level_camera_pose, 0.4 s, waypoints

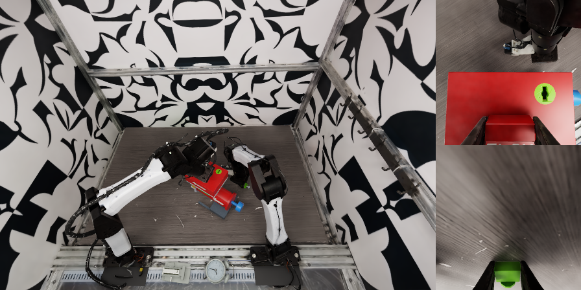R 113 906 461, 24 96 -16, 53 0 85, 25. L -63 676 404, 26 88 41, 84 0 -54, 46. Camera 921, -2 78 62, 100 2 0
R528727365524596484553500585025 L484669351526588541584500446046

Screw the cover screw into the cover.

R528726365524596485554500584000 L484671351526588539584499446000
